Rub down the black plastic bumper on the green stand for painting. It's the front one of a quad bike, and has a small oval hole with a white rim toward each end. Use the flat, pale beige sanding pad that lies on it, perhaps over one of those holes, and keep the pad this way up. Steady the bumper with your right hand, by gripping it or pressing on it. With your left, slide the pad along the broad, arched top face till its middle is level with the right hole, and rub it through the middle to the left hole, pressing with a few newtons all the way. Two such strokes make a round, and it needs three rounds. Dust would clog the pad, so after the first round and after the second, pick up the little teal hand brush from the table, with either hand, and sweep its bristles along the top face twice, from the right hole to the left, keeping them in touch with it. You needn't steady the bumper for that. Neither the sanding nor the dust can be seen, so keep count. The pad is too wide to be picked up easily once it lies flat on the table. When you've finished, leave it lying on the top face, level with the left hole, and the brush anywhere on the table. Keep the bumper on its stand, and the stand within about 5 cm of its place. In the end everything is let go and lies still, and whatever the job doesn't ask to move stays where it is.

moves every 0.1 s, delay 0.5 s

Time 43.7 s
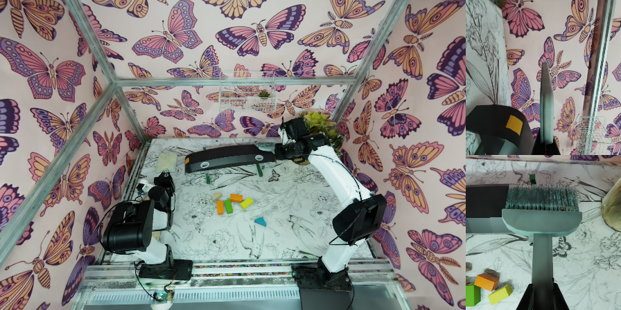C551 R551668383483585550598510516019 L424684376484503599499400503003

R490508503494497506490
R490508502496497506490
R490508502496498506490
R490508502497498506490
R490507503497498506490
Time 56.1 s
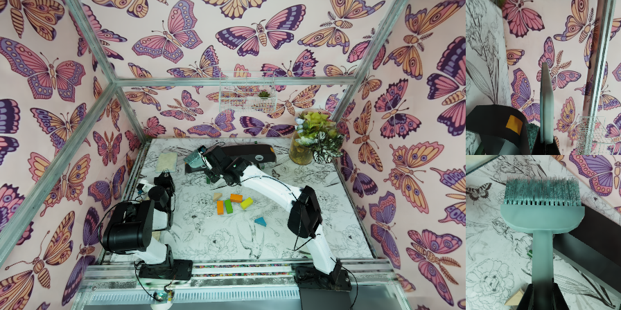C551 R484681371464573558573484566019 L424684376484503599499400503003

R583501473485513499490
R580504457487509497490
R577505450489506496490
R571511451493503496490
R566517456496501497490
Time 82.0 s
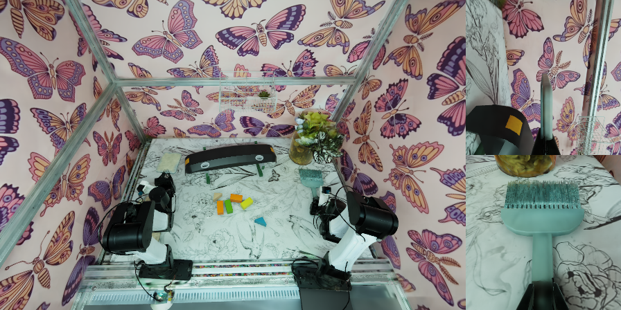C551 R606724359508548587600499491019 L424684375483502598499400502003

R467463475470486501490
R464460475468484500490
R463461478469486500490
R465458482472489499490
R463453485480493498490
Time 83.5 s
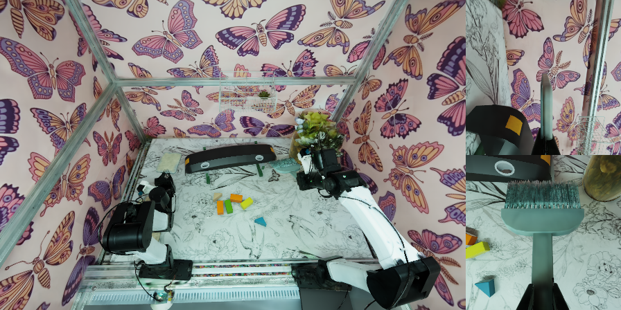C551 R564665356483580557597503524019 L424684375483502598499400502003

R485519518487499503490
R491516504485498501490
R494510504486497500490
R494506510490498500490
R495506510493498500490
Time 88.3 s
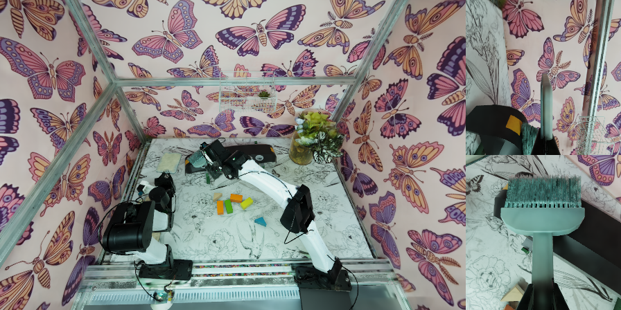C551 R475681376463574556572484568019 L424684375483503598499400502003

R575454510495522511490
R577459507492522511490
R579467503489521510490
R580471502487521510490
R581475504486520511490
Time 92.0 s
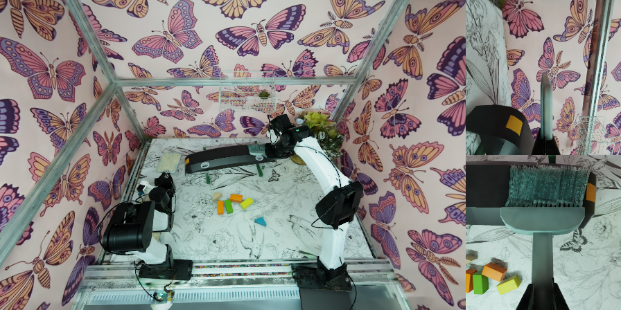C551 R535672383482589543596507528019 L424684375483503598499400502003

R438512497513482494490
R438514500512482494490
R438512501512482495490
R445516498509484494490
R453520495506486493490
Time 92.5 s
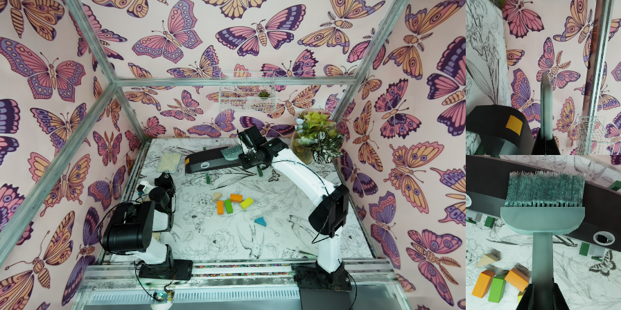C551 R511673376476583550588497547019 L424684375483503598499400502003

R449506503509490499490
R442493510513492505490
R464493503512494506490
R491493494511495505490
R505489496509498504490
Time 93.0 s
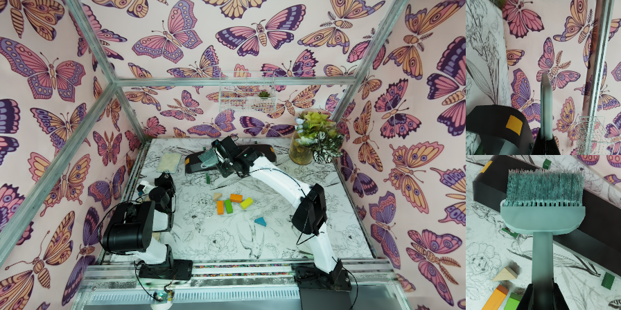C551 R488679375470579553577486563019 L424684375483503598499400502003

R505481498507498503490
R502481502506499502490
R501482503506500502490
R501483503506500503490
R501482503505500503490
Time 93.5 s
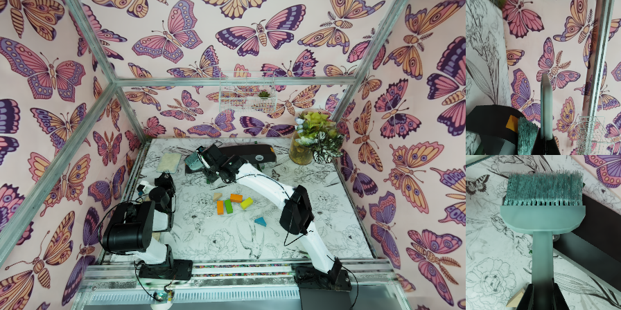C551 R477684374463574556572484568019 L424684375483503598499400502003

R501482503505500503490
R500482503504500503490
R500485503504501503490
R499489503503501502490
R499493503502501502490
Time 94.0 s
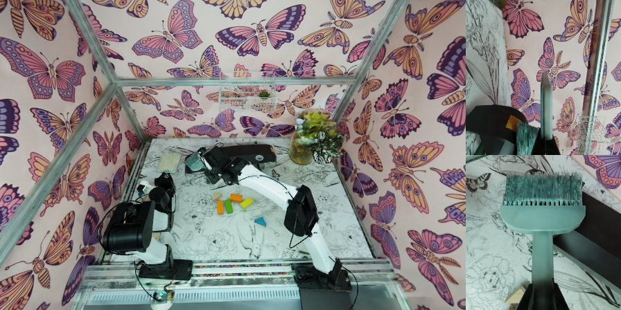C551 R477683373463574556571483569019 L424684375483503598499400502003

R499496503
R499497502
R499498501
R499498501
R499498501
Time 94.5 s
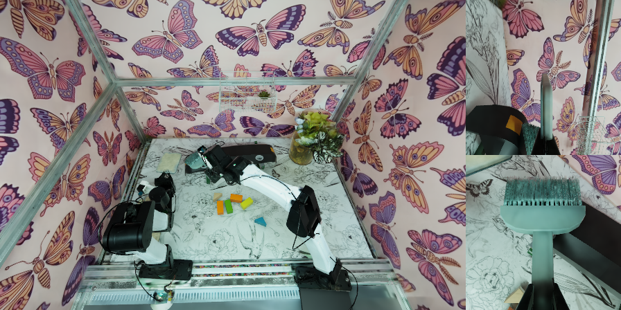C551 R478680373462572558571482568019 L424684375483503598499400502003

hold
hold
R529493500499505506490
R560487499497510511490
R584479501492517512490
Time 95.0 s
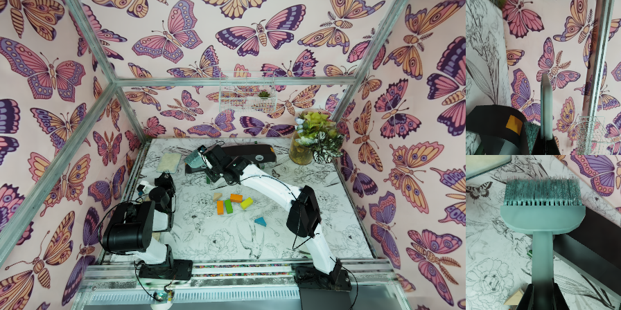C551 R477680374462571559571482568019 L424684375483503598499400502003

R588466511490522513490
R581465512489523512490
R581482500484520507490
R582499483482516502490
R583505471482513499490
R581508457485510496490
R576507449488507495490
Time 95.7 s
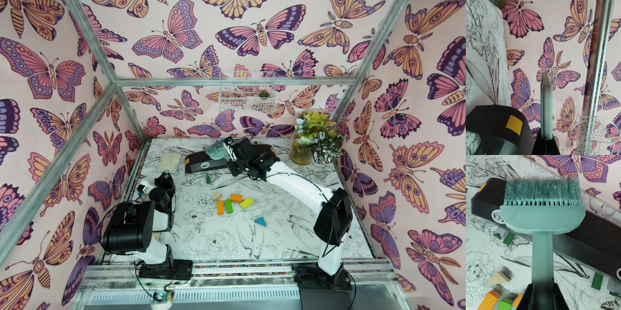C551 R508666378466568565586494550019 L424684375483503598499400502003

R569513450492503496490
R565518455494501497490
R564537467496500497490
R563552476497499497490
R557566489499499498490
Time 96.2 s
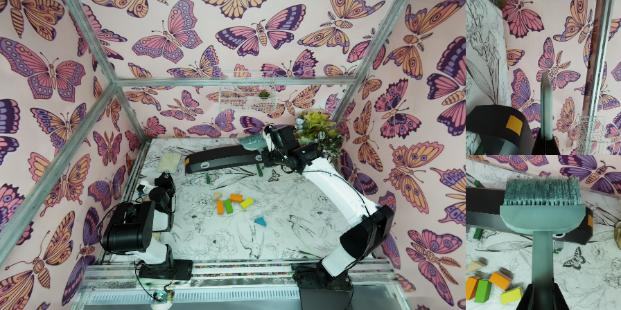C551 R543658371479573565595501530019 L424684375483503598499400502003

R552569501502498499490
R549557517512501500490
R550545528521504500490
R548525532536508500490
R546508533547511499490
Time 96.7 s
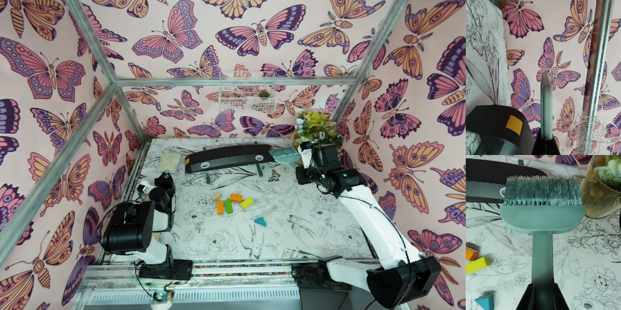C551 R574669356489576564598498520019 L424684375483503598499400502003

R536529519539511500490
R530550508529511502490
R521551505519508503490
R513541504514504502490
R505525506511501502490
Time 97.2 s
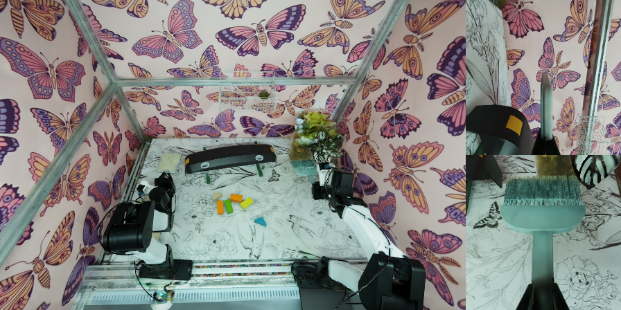C551 R598695359501563578600495503019 L424684375483503598499400502003

R500521507508499502490
R496516502504498502490
R494512497501498503490
R495503497502498502490
R495503497501498503490
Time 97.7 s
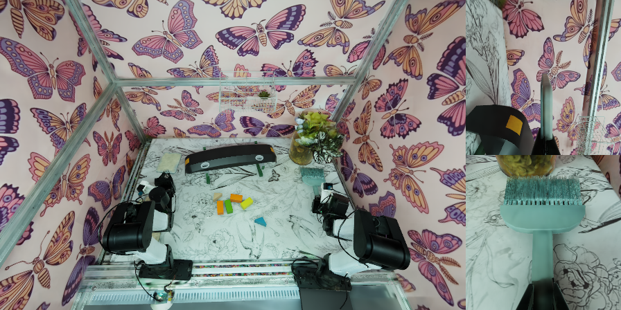C551 R607719359510550586599497490019 L424684375483503598499400502003

R494507495499498503490
R494510494498498503490
R494510494497499503490
R496509495497499503490
R498505497
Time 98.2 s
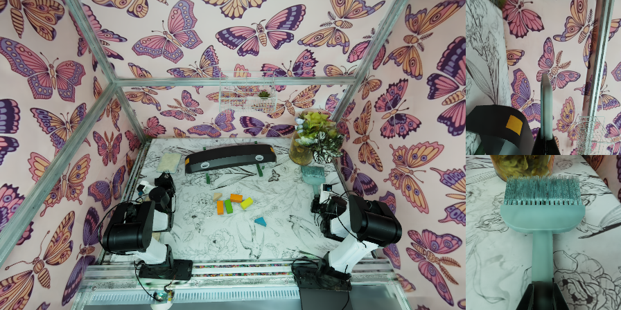C551 R607720360510547588599497490019 L424684375483503598499400502003

R499504498
R499504498
R500503499
R500502499
hold
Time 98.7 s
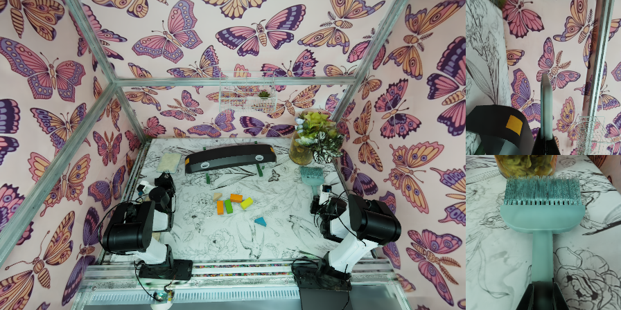C551 R606722359508548588600499492019 L424684375483503598499400502003

hold
R500505499 L507500504501499497498
R500508499 L515499508502498493498
R500506500500500499533 L523499513503499491498
R501500502502500499533 L524495516504498490498
R498512493495500501525 L522494517505497490498
R495525484487500504500 L522493516505497490498
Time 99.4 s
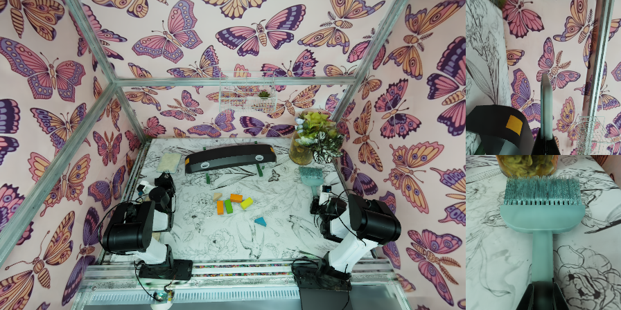C551 R605723359507549587600500492019 L425685375483503599499400503003

R499499489491502502500 L522495515505497490498
R502474494495503500500 L523494514504498490498
R497453508503502497482 L523495513504497492498
R492442523510501493482 L523495513503497494498
R471468534507496493491 L525498512501497497498
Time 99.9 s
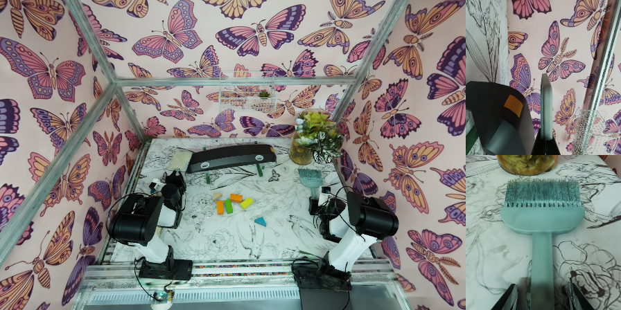C551 R605725358507550586600501492050 L439687381487504599489401503003

R455491539503492493500 L525497511501497500498
R446505542501491492500 L526498510500496502498
R446504546504491491500 L526501510498496504498
R447493550509491490500 L526502509497496506498
R447487553512491490500 L526502508497496507498
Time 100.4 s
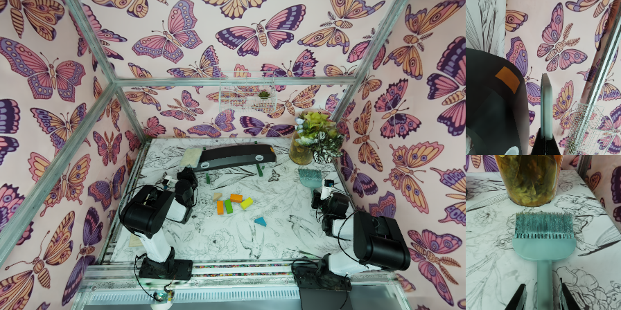C551 R602707364508540591600496493033 L451686385489503599482402500003

R454490553511492492500 L527503508497496507498
R460496552510493493500 L527504508497497507498
R476505547507497495500 L527504508497497507498
R486510541505499496500 L527504507497497508498
R495512538504501497500 L530502508497498507498
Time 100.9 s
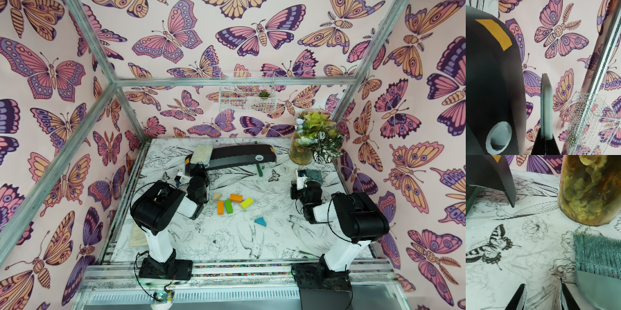C551 R574713383491540591598488515033 L466684389489501599485401499003

R498512537503501497500 L532501508498499506498
R500505527503501497500 L521502506498499505498
R500499515503501497500 L508504504498498504498
R501496506502501498500 L499506502497497504498
R502496505502501498500 L497505503497497503498
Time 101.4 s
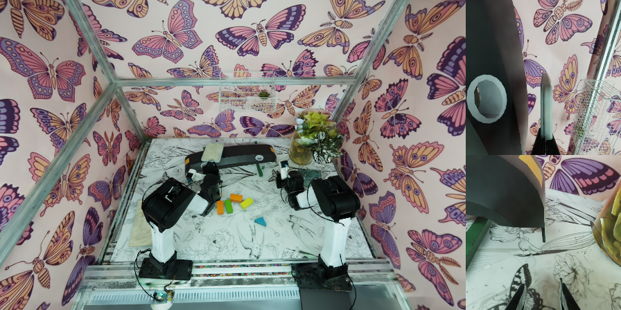C551 R565719398487537592597484520033 L478684391490500599490401499003

R502496505502501498500 L498505503498498503498
R501496505502501498500 L499504503498499503498
R502497505 L499503503
R501498504 L500502502
hold
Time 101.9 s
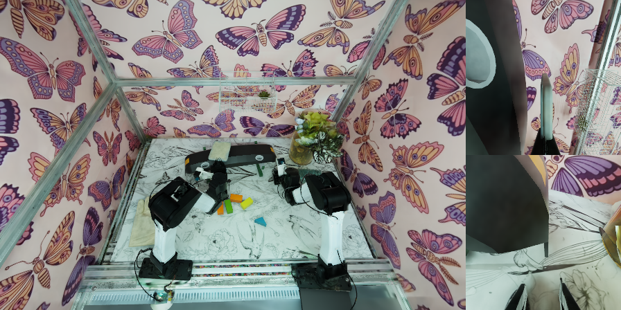C551 R564721403487536593597483520033 L483683392490500599492400500003

hold
hold
hold
hold
hold
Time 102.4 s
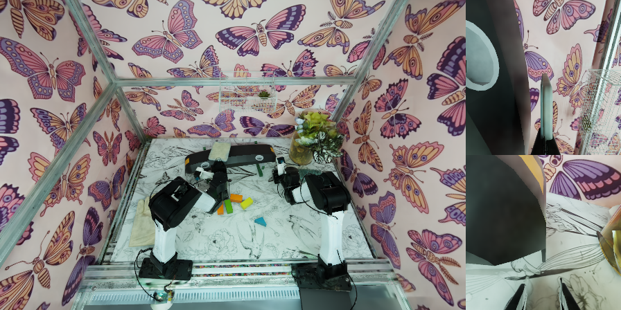C551 R564720405489535593596481519033 L483684392489502599494400501003

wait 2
R499502504 L516503503498498504498
R498503509499500500500 L533507506497497509498
R497504513 L551508508496497511498
R497505514 L559509506496499512498
R498507513496500499500 L556508506496499512498
R498510512495500499500 L552508507496498512498
R498509512496500499500 L547510507496498511498
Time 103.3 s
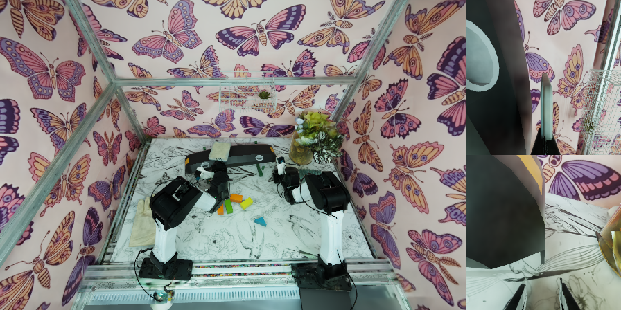C551 R564720406489533594596481518033 L487684394487502599496400501003

R498508512497500499500 L546512507496498511498
R499509506496500499500 L543514505496499510498
R500509501496500499500 L541513505497499510498
R501509497496500499500 L534511504497500508498
R501508497496500499500 L530509503498500506498
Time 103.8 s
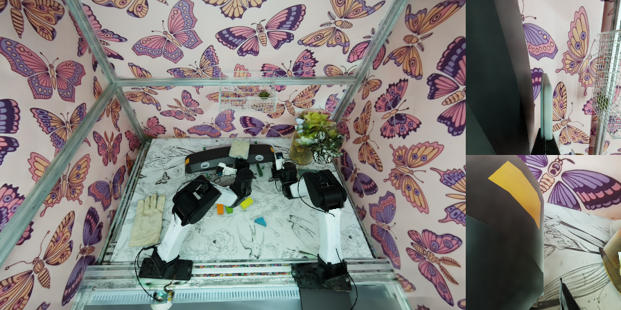C551 R563719414489531594597481518033 L515685398488502599508400503003

R500508497496500499500 L517507501498500504498
R500508497496500499500 L508506500499499503498
R500507498497500500500 L502506498498499503498
R501504499 L501505499
R500502499 L501504499
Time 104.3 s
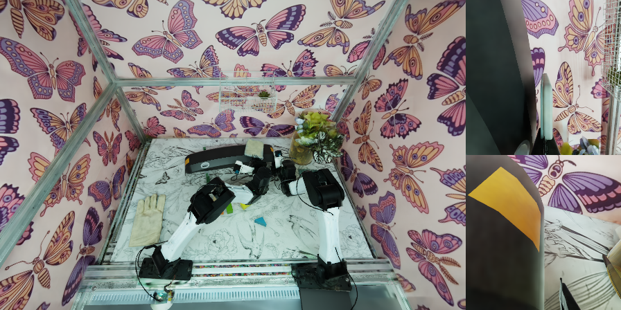C551 R562719416489531594597481518033 L530687401489502599514401503003

L502504499
L502503499
L502503499
L501502499
hold
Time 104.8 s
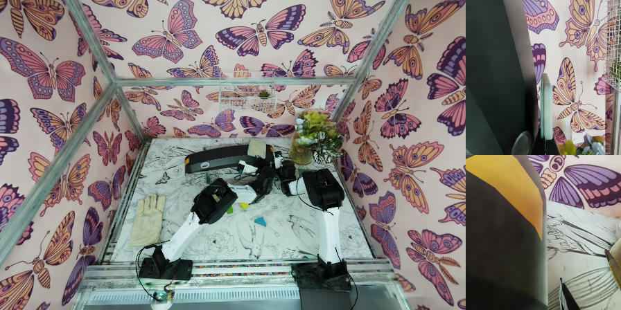C551 R562721415489534593596481518033 L531688401488502599516401504003

hold
hold
R500500500500500500468
R500500500500500500468
R500500500500500500488
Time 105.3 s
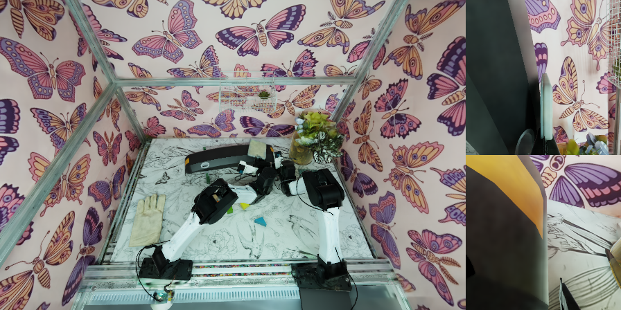C551 R562721415489534593596481518033 L532689401488503599517402505003

hold
hold
hold
hold
hold
hold
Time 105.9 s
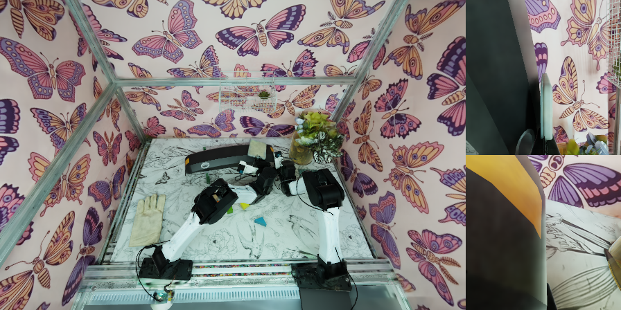C551 R563721415490534593596481518004 L532689401488503599517402505003

hold
L500516499499500501498
L500533499498500502498
L481527496
L462518494496500502498
L439516489495500501498
L420514489494497499498
L407515491495495496498
L403517493495494495498
L402520493495493494498
L405522491494494493498
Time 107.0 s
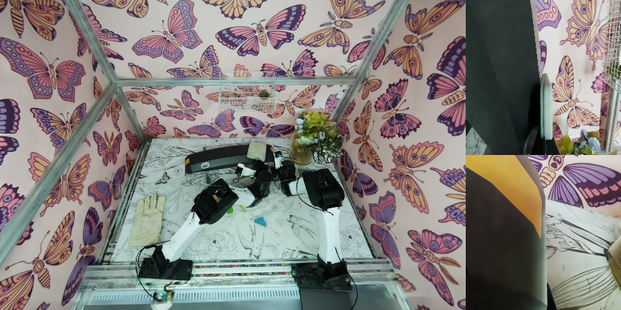C551 R563721415490534593596481518004 L527690397494501600511401501003

L407526489494495493498
L408528487493496493498
L412531486493497493498
L416533484492497493498
L430533485492498494498
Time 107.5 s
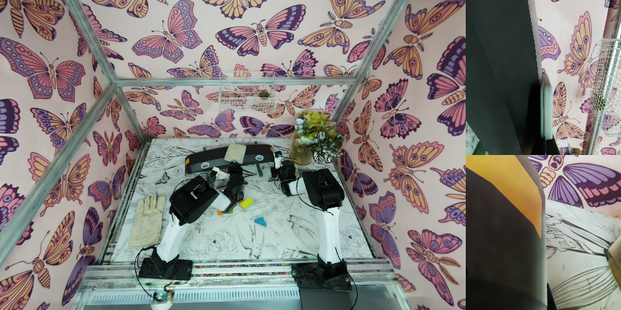C551 R563721415490534593596481518004 L496689393494500600497400500003

L442533486492499495498
L468505490495500497498
L487478494499499499498
L522477500498500503498
L548480506499500506498
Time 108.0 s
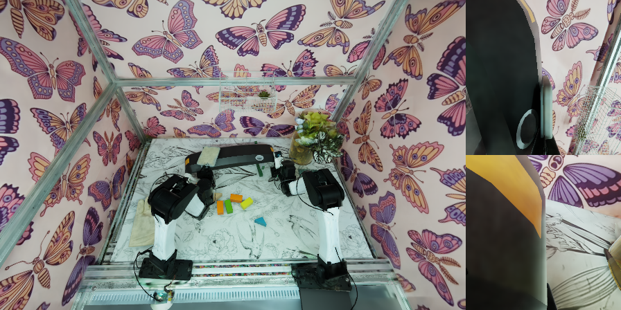C551 R563721415490534593596481518004 L460693389490499599483402498003

L574489511498500510498
L581496513497498513498
L577503513495495515498
L573505513495494517498
L572505513495493517498
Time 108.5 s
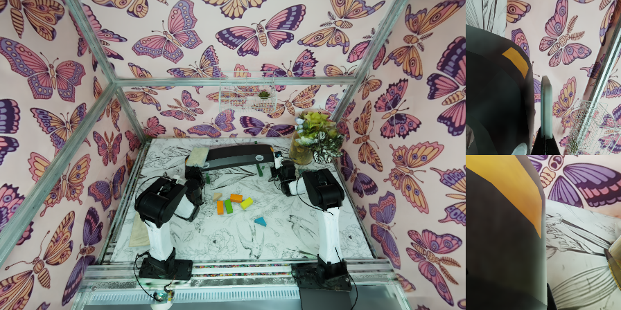C551 R563721415490534593596481518004 L461688389489500599482402498003

L573506513495494518498
L573510513495494518498
L572514512494495518498
L560518510494496517498
L549520509494496516498
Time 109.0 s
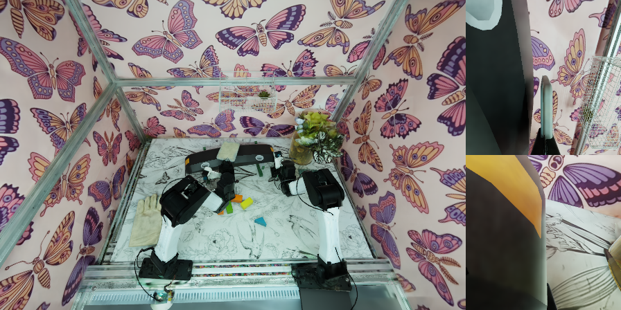C551 R563721415490534593596481518004 L500685395493499600495400499003

L523528505494496514498
L504534503494497512498
L474523498495497508498
L455515495494498506498
L431514490494498503498
